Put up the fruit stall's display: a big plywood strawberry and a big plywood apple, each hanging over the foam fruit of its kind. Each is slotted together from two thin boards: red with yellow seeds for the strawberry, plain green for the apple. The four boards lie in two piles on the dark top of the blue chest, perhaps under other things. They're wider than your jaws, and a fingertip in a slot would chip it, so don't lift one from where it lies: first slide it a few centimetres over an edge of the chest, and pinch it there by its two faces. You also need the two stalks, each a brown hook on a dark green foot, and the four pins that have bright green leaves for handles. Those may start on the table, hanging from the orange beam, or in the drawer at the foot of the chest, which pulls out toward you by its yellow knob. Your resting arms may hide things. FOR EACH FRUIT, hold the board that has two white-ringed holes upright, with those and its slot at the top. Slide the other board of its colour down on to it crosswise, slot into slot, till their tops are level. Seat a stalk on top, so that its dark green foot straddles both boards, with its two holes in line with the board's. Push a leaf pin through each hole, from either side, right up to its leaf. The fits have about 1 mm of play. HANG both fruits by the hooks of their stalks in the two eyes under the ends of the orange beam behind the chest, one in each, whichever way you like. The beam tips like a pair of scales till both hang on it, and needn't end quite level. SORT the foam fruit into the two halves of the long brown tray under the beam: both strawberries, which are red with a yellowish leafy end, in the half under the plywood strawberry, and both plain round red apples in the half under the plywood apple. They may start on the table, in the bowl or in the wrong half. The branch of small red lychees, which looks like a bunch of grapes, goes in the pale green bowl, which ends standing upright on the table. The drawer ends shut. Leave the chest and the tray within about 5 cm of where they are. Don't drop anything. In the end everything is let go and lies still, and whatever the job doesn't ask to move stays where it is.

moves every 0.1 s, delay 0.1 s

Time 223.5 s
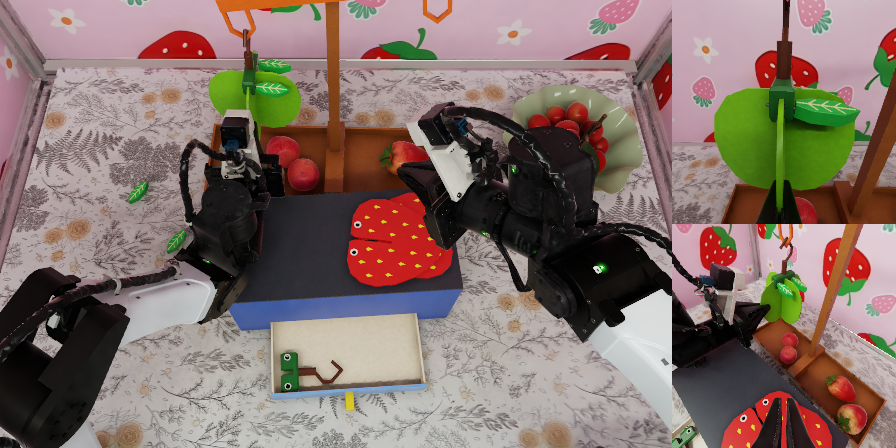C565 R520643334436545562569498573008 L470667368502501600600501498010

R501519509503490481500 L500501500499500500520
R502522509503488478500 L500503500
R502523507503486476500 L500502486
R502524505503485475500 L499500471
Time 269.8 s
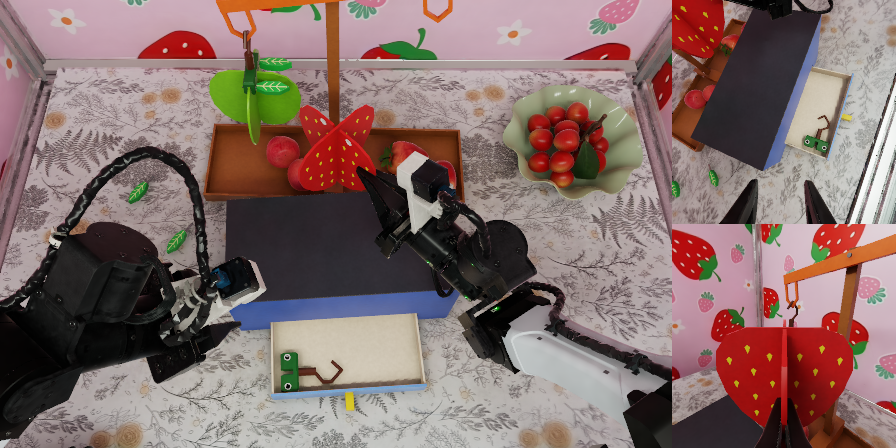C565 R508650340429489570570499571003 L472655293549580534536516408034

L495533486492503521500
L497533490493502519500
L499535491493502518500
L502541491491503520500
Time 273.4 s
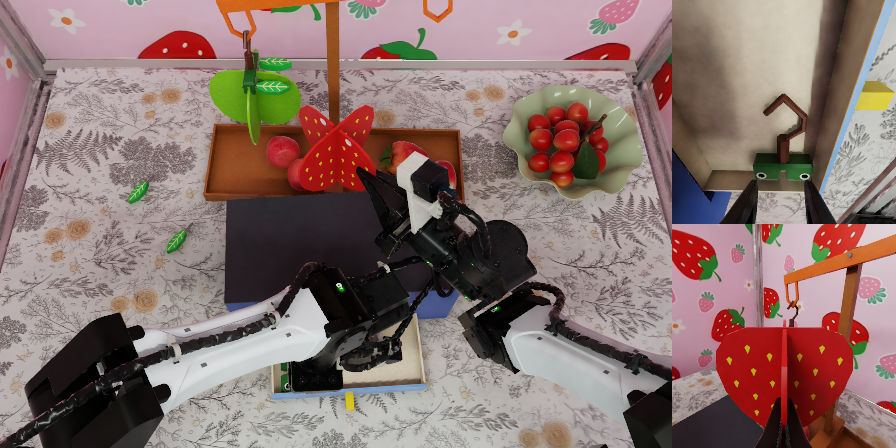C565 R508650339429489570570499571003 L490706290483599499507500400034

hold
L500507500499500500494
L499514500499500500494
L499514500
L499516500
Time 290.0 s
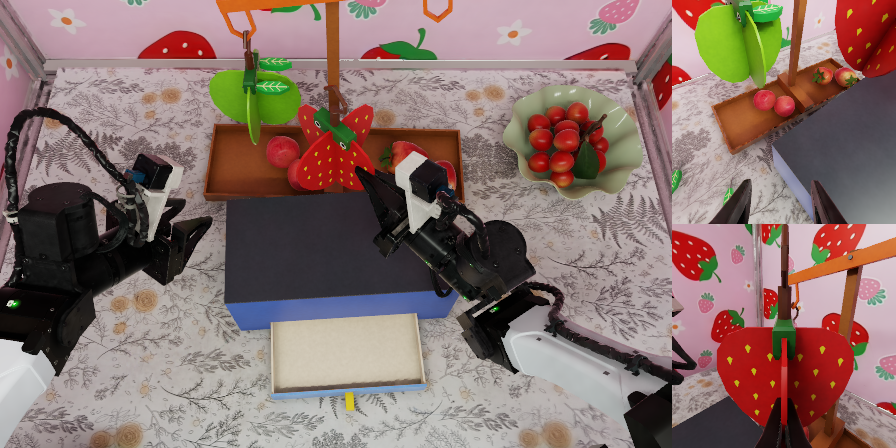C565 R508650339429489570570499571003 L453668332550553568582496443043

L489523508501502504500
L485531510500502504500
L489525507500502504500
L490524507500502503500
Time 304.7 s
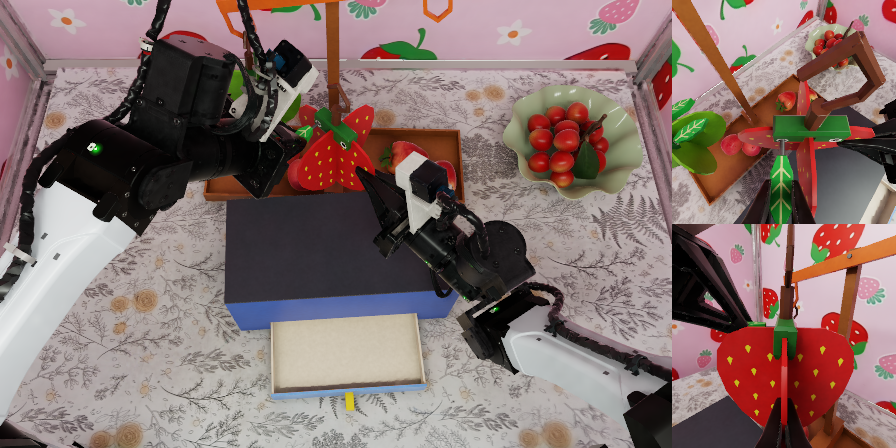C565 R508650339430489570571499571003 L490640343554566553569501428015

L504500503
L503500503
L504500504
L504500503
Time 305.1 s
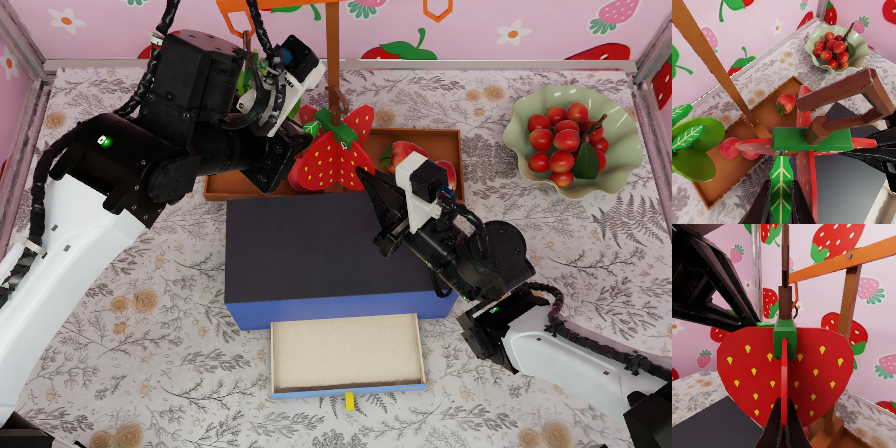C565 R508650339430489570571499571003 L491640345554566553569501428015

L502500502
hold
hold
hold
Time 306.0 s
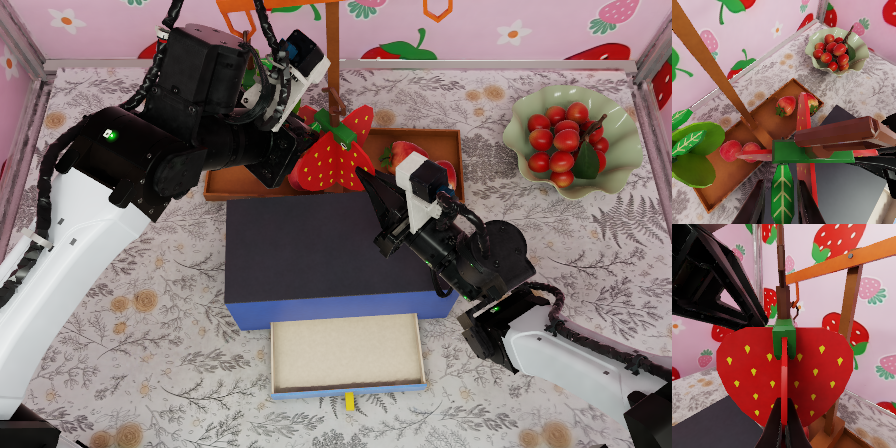C565 R508650339429489570570499571003 L492639345554565553569501428024

L484488484
L471486482499499500521
L461482480500499500521
L452488488500498500512
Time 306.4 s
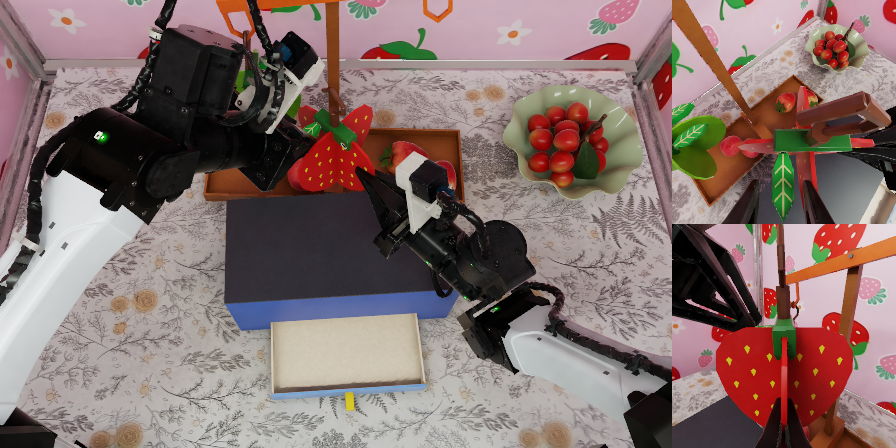C565 R508650339429489570570499571003 L489638344553566553570500429038

L452501494
L456513499497500502500
L470515498497502502500
L473515497498502501500
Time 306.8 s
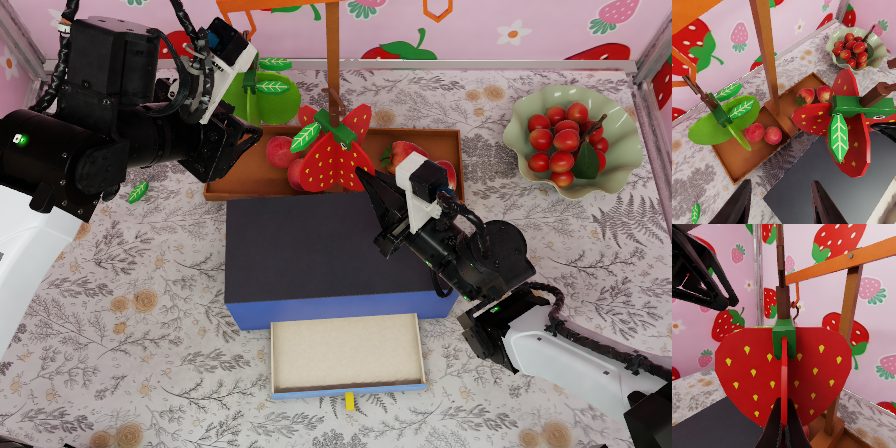C565 R508650339429489570570499571003 L471637346549566557576501435044

L471515498
L465517500499502500500
L473509501
L478511501503502499500
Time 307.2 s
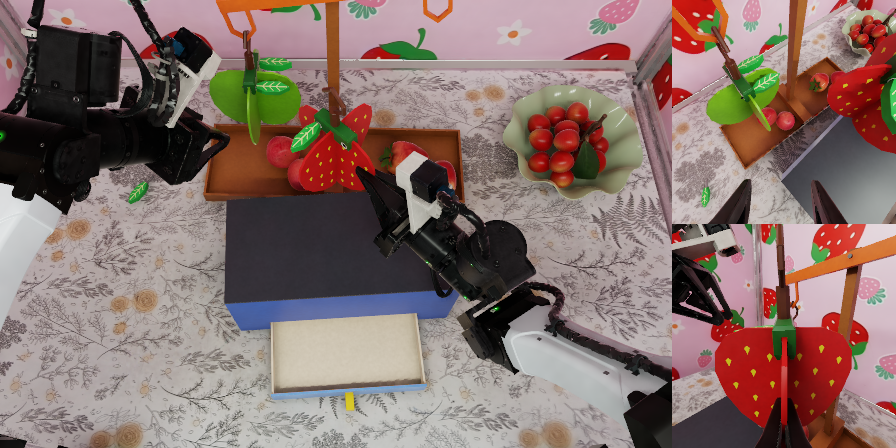C565 R508650340429489570570499571003 L459643348546569556578499437044

L480516502503503498500
L476524503503503498500
L479516504504502499500
L483516504505503499500
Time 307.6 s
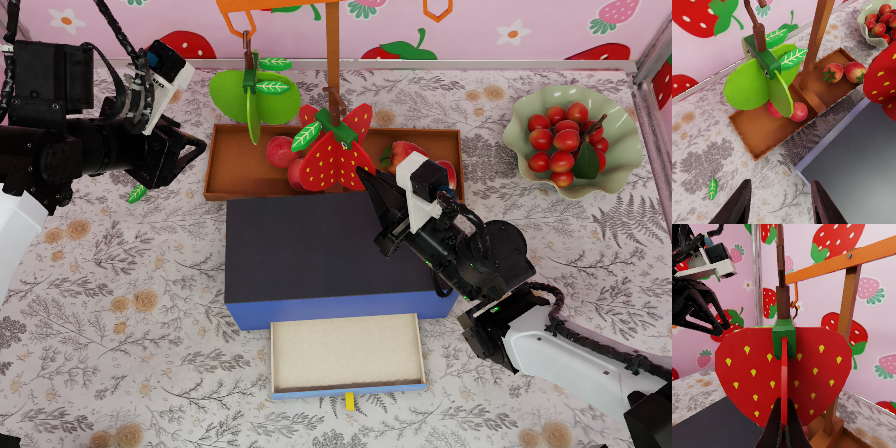C565 R508650340429489570571499571003 L451652350545570556579498439044

L485518505505503499500
L483527505504503499500
L485521504504502499500
L485522505504502499500
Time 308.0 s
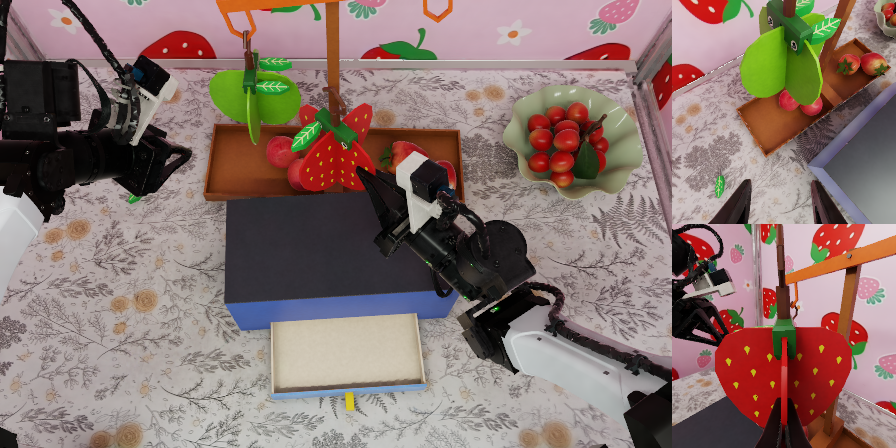C565 R508650340429489570571499571003 L445660352544570557580499440044

L485525507504503498500
L481533508503502498500
L485529507502502499500
L486531507501503499500
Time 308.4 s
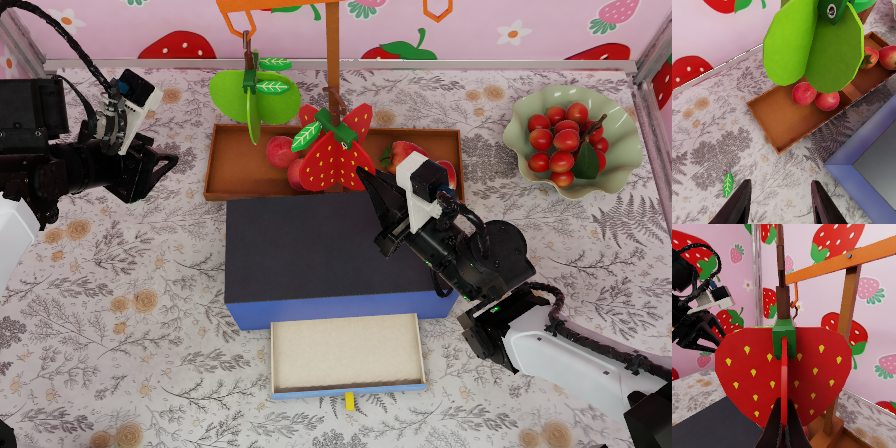C565 R508650340429489570571499571003 L440666355543568559581500441044

L486532508502503499500
L481538508502502499500
L485533504
L485532505
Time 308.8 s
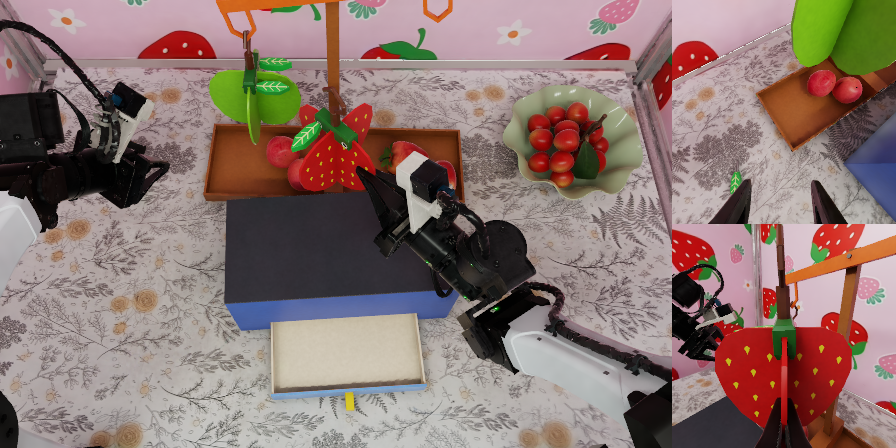C565 R508650340429489570571499571003 L434676358542568560582501442044

L485531506502503498500
L481537508502502498500
L486533503
L487532503
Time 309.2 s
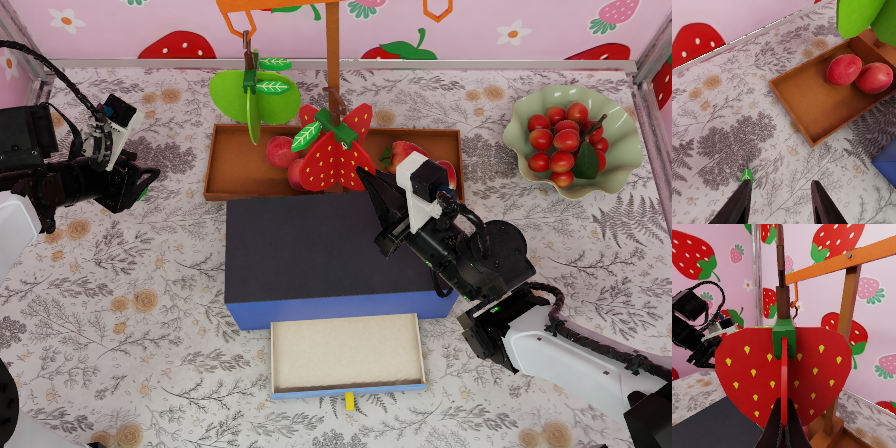C565 R508650340429489570571499571003 L427686361540568561583501444044

L486531504502502499500
L482535506502502498500
L486533502
L489529501501502498500
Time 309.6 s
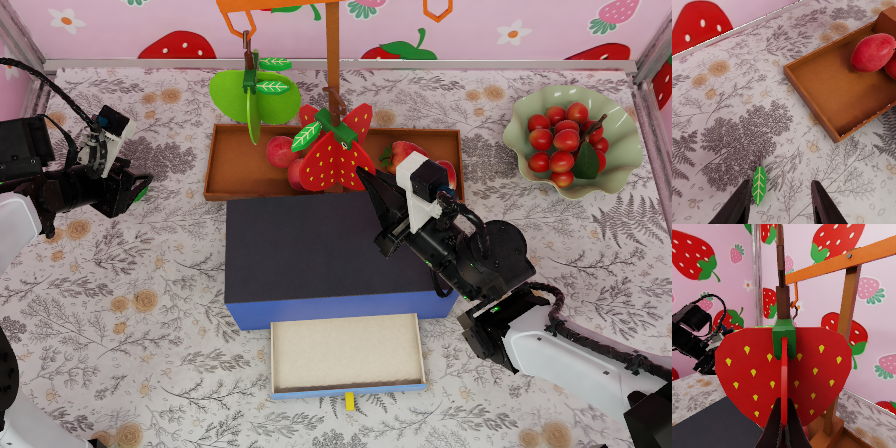C565 R508650340429489570571499571003 L421695364539568562584502445044

L493523500501503498500
L494521500501503498500
L494521498500503498500
L495517497500503498500
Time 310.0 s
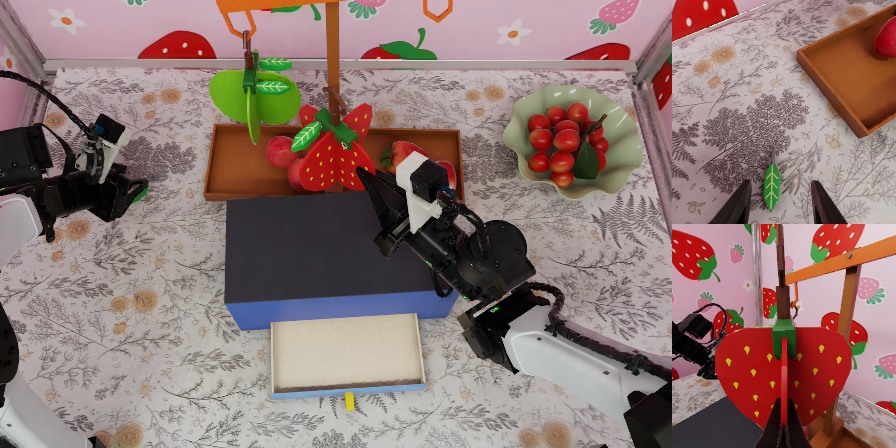C565 R508650340429489570571499571003 L417703366539568562584502446044

L497513497501503498500
L498511497501503498500
L499511497501502498500
L499513497500502497500
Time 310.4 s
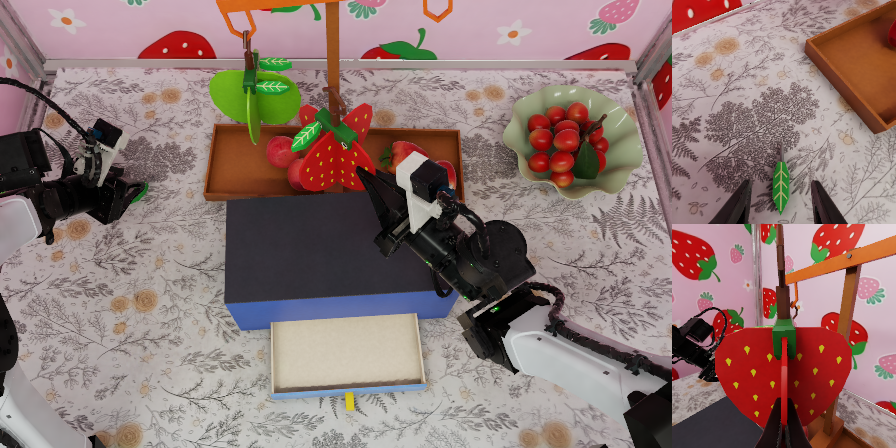C565 R508650340429489570571499571003 L415705367538568563584503446044

L499513496500502497500
L499512495499502497500
L501509494499503497500
L503506494499503498500
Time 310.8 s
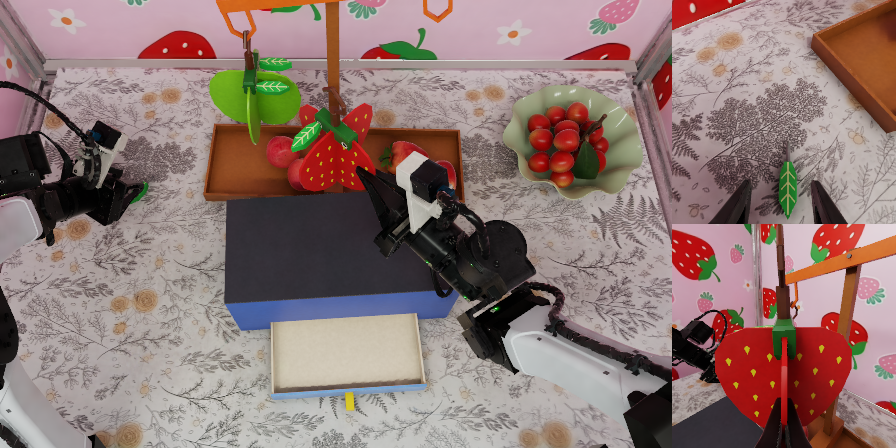C565 R508650340429489570571499571003 L413707367538568563585503447044

L504505494500503498500
L503505494500503497500
L503505494500503497500
L503505494499503498500
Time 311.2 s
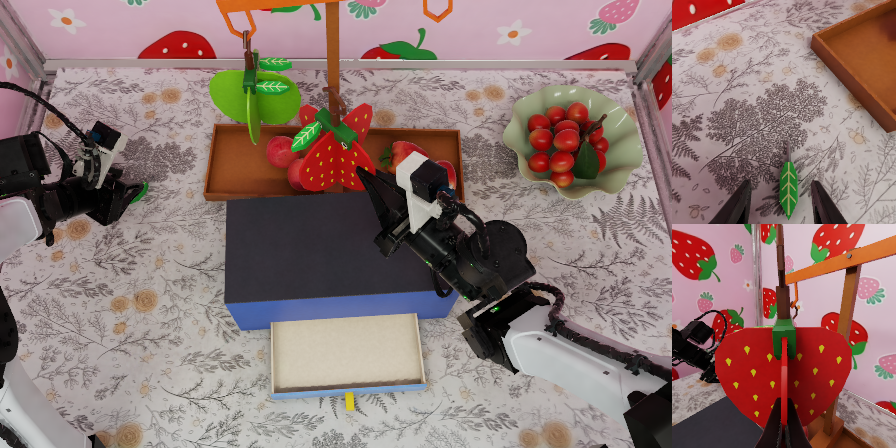C565 R508650340429489570571499571003 L414707368538567564584503446044

L503506494
L503505495
L502504496
L501503497
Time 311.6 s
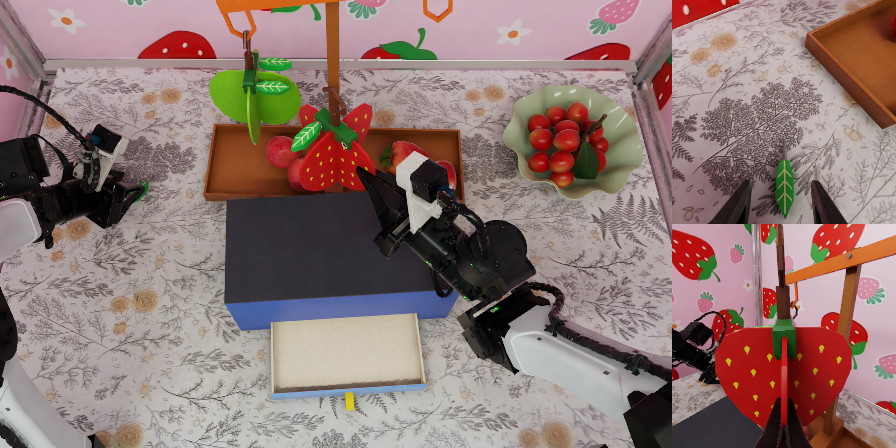C565 R508650340429489570571499571003 L414708367541566563583502444044

L501502498
L500501498
hold
hold
hold
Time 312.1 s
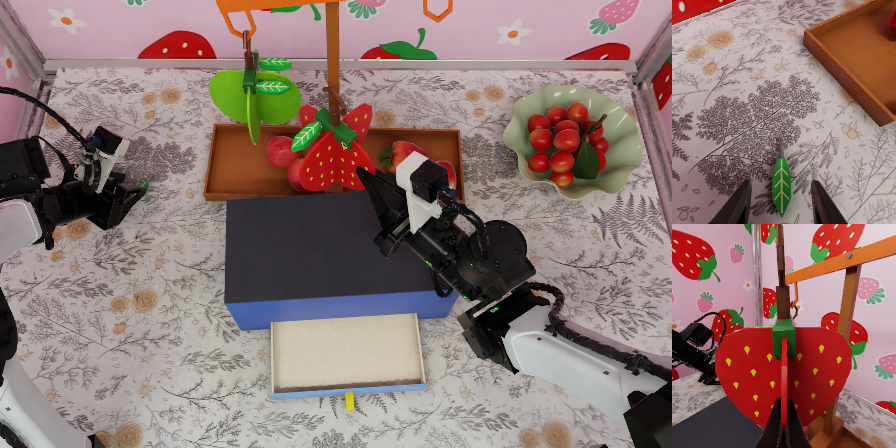C565 R508650340429489570571499571003 L414708366541567562583501444044

hold
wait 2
L499505501500499500500
L499510501
L499513502500498500500
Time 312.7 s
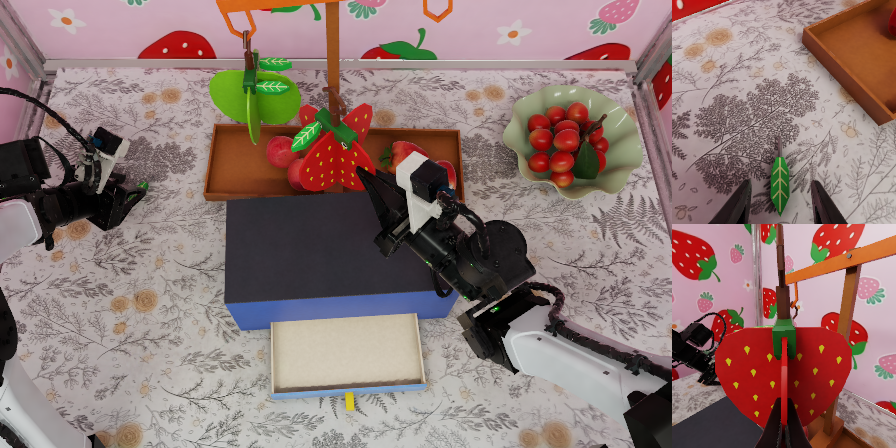C565 R508650340429489570571499571003 L415709366541567561583500444044

L499510503
L498507504
L497505506503498501500
L497505506502498501500
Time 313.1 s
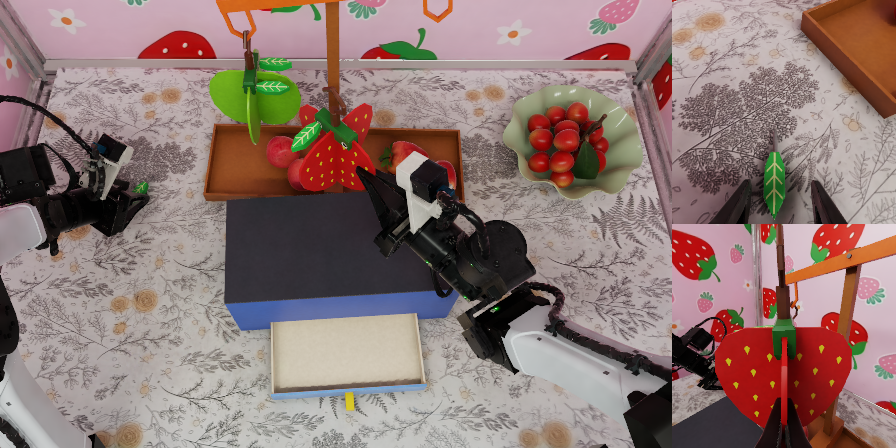C565 R508650340429489570571499571003 L415713365541568561583500444044

L498507505
L498507505
L498506505
L498504504
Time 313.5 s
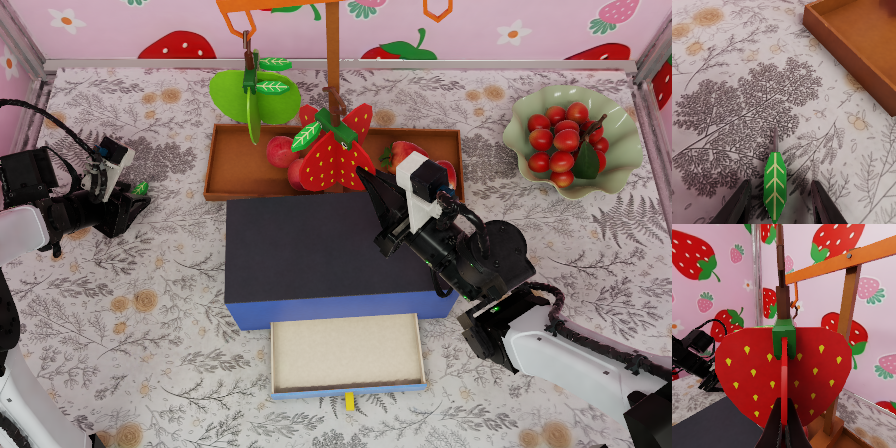C565 R508650340429489570571499571003 L415715365541568561583499444044

L498502504
L498500504
L498500505
L498500504
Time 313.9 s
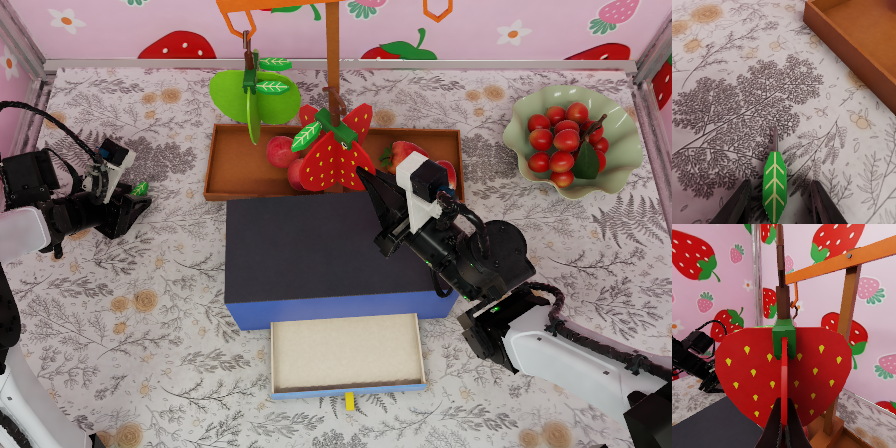C565 R508650340429489570571499571003 L415716365541567561583499444044

L498500504
L498500504
L498501502
L499501501
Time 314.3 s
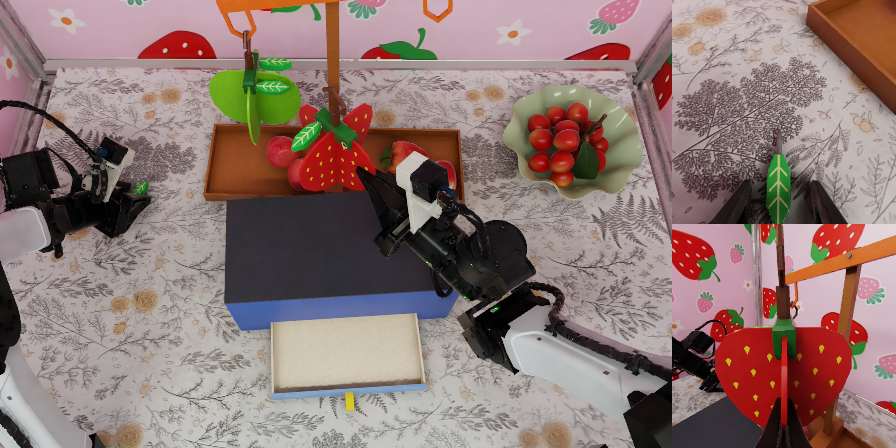C565 R508650340429489570571499571003 L414716366541567562584500445044

hold
hold
hold
hold
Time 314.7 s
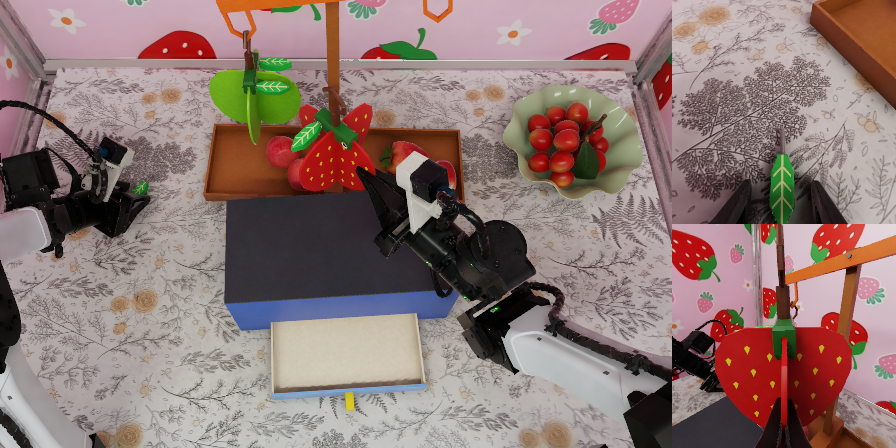C565 R508650340429489570571499571003 L414716366540567563584501446044

hold
L500499500500500500460
L500499500500500500460
L500499500500500500477
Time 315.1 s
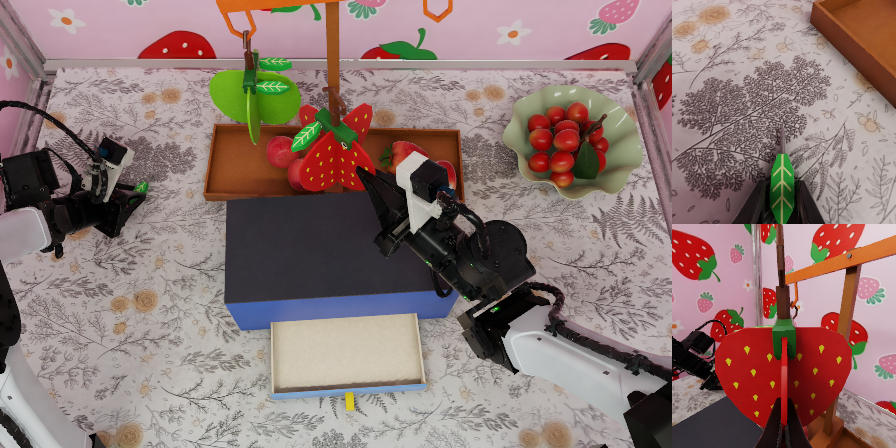C565 R508650340429489570571499571003 L414716366540567563584501446015

L500499500500500500486
L500499500500500500486
L500499500500500500486
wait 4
L501477495
L501454490501501500490
L514439480501502500490
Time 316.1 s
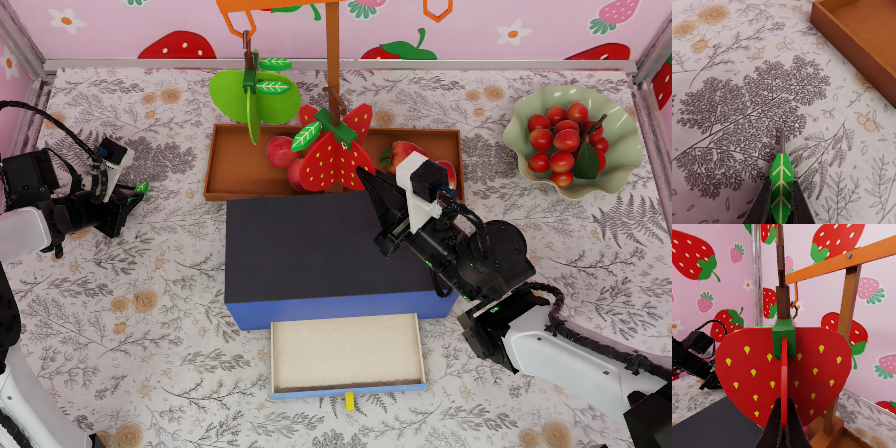C565 R508650340429489570571499571003 L414714365540568561584499446015

L527429474503504500490
L539437467501505500490
L547449462498506499490
L549457460496506498490
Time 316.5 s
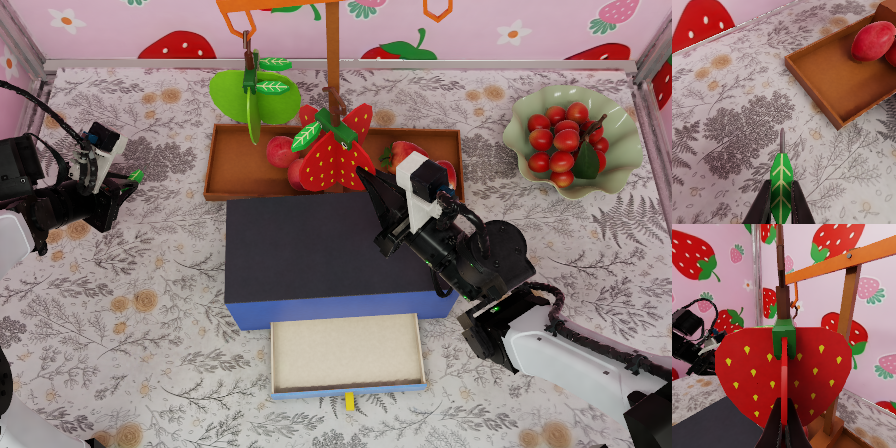C565 R508650340429489570571499571003 L423692358542565563581503442015

L547458460496504498490
L545457460497504498490
L545456461498503499490
L544457460497503499490
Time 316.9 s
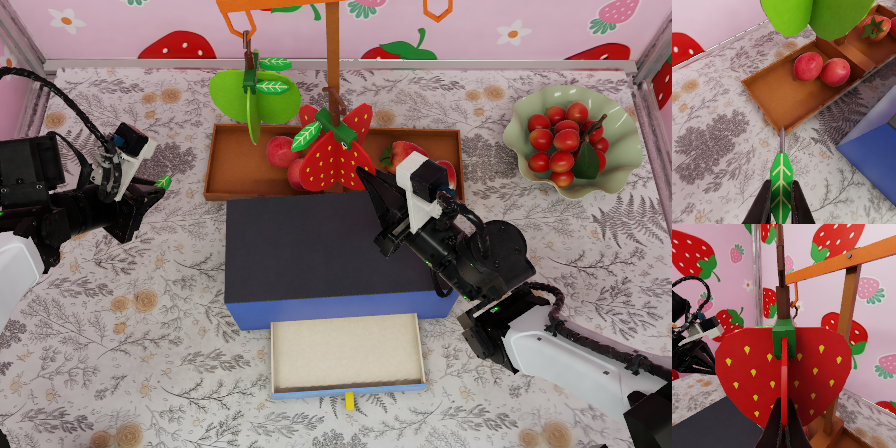C565 R508650340429489570571499571003 L439677346547565560577502437015

L543458460497503499490
L541457461497502499490
L540452464498502499490
L540446466500501499490
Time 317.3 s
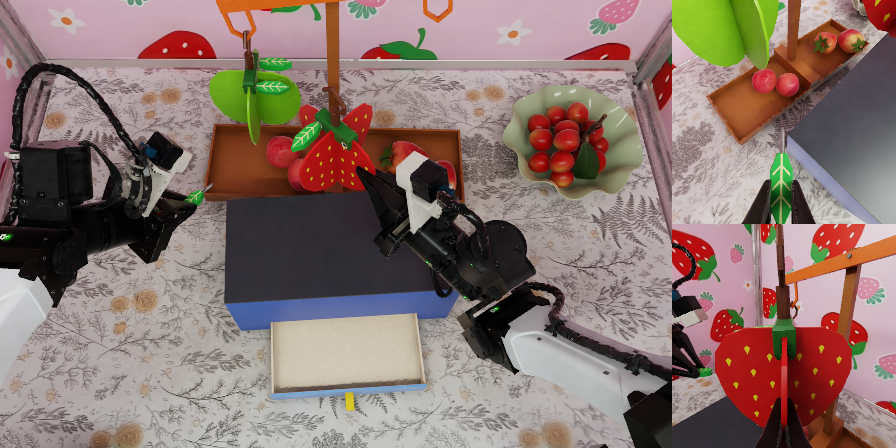C565 R508650340429489570571499571003 L455666334552566555573500431015

L539445466500501499490
L538447465500501499490
L537449465499500500490
L538452474499499500490
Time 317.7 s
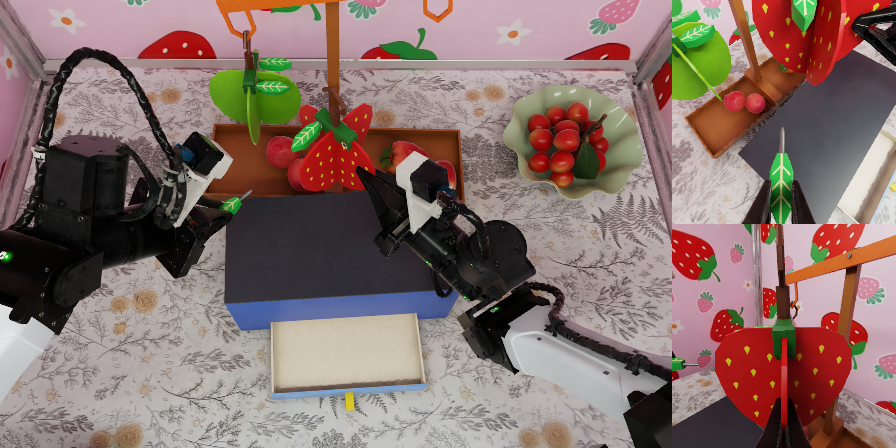C565 R508650340429489570571499571003 L471650323556565551568500426015

L540454482
L533468501499496500490
L525484513498494501490
L516495519498494502490
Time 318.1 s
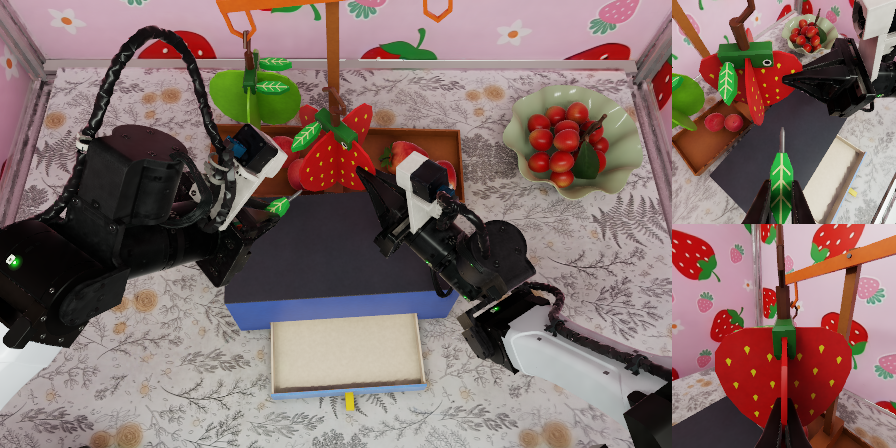C565 R508650340429489570571499571003 L485639319557565549566499425015

L511494516500495501490
L510490512502497499490
L509489511503498498490
L508489511503498498490
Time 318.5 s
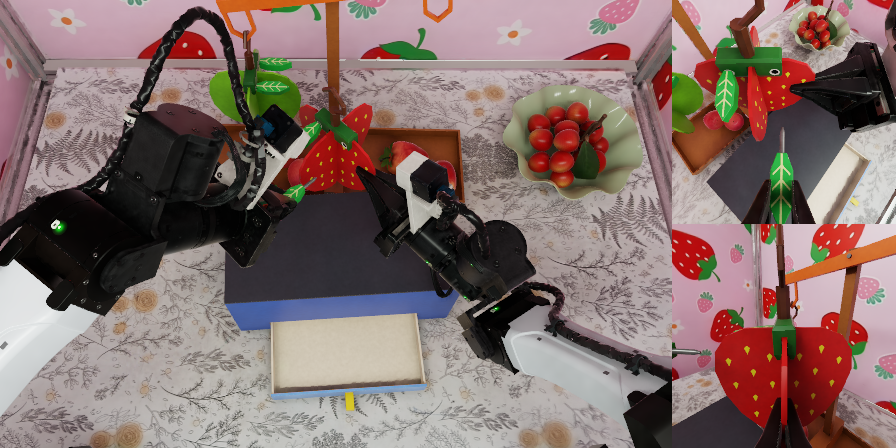C565 R508650340429489570571499571003 L487641324553569549569498428015

L509490511504499498490
L509489511504499498490
L510487511505500497490
L510486512505500497490
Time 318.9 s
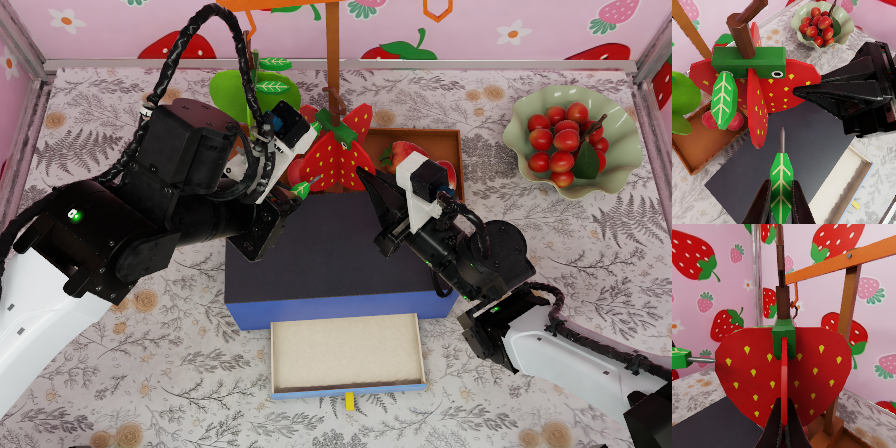C565 R508650340429489570571499571003 L489643326552570548570498428015

L509486511506500497490
L508485509506500497490
L507484507506500497490
L506483506506500497490
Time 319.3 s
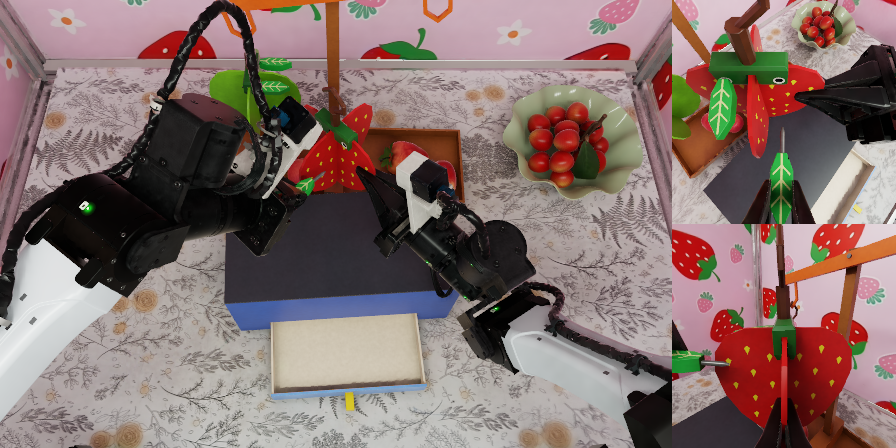C565 R508650340429489570571499571003 L490644327552570549570498428015

L506484506506500497490
L505484507506500497490
L505484506505500497490
L504486505505500497490
L503491503503500498490
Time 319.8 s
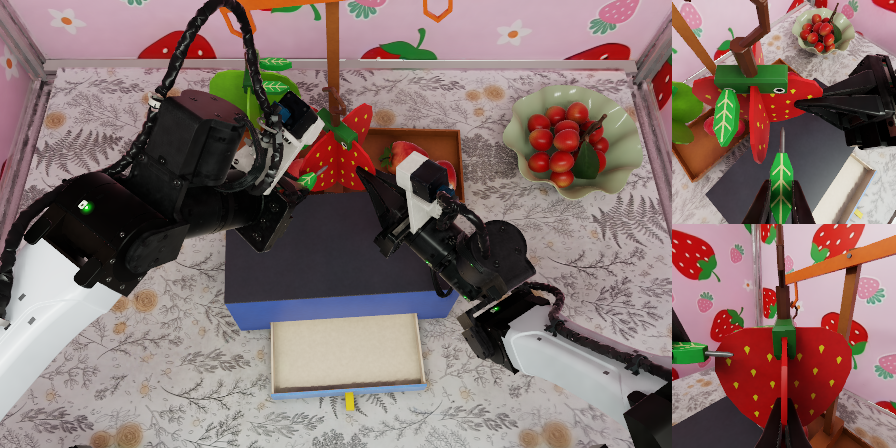C565 R508650340429489570571499571003 L491640328553567551570499428015

L502497502
hold
hold
hold
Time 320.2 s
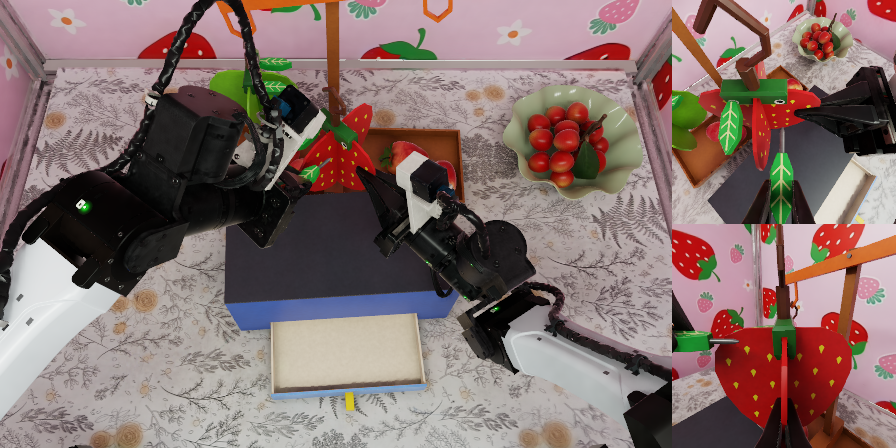C565 R508650340429489570571499571003 L491640328554566552570500428015

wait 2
L502501503
L504502506
L506502507
L504502505
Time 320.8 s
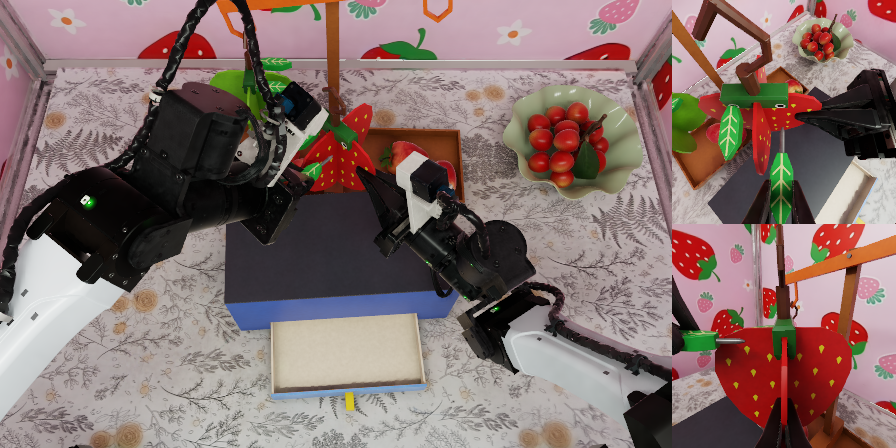C565 R508650340429489570571499571003 L492640330554567552570500428015

L504501505
L504500505
L505500507
L505501506
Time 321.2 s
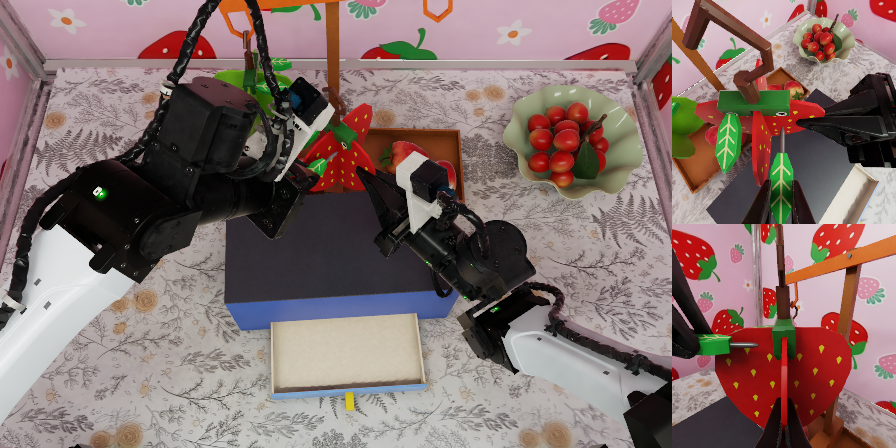C565 R508650340429489570571499571003 L493640331554567552570500428015

L504501504
L502500502
hold
hold
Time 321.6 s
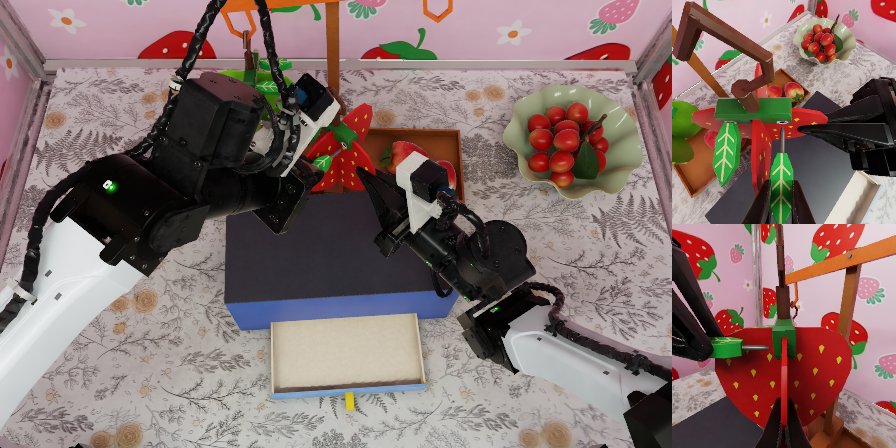C565 R508650340429489570571499571003 L494641333554567552570500428015

hold
L501499501
L502499502
L503499503
L504500503
L503501502
hold
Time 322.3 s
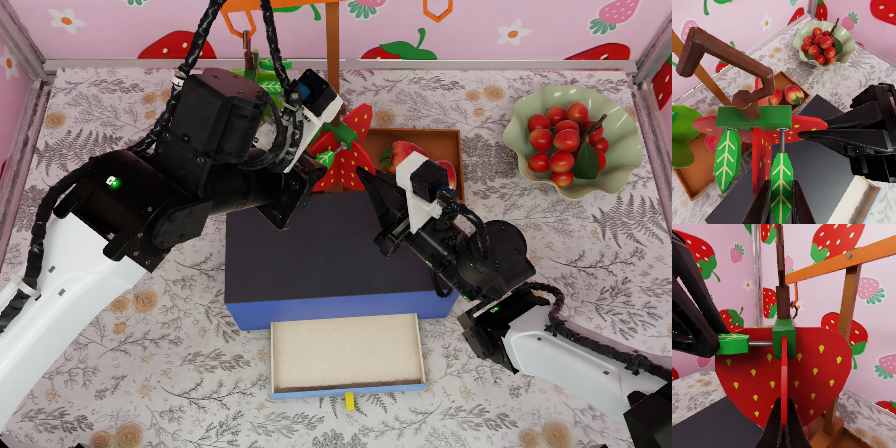C565 R508650340429489570571499571003 L496640334554566552570500428015

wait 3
L502500502
L504500505
L504500505
L504501505
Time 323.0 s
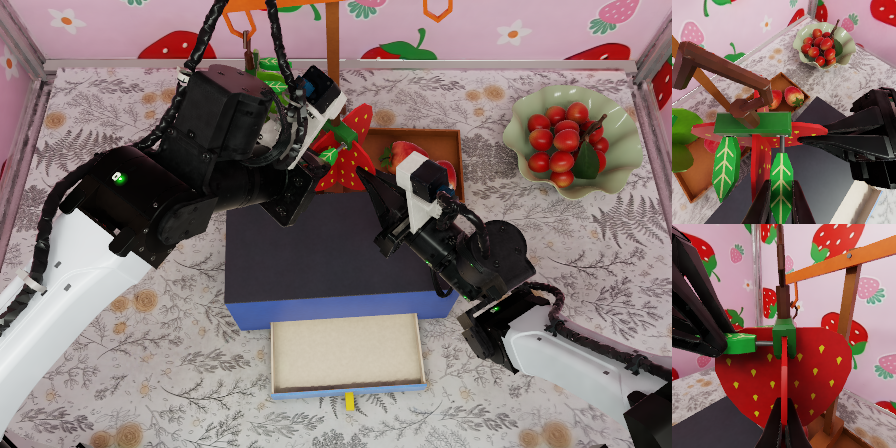C565 R508650340429489570571499571003 L496640335554566552570500428015

L504501504
L504501503
L504501504
L504501505
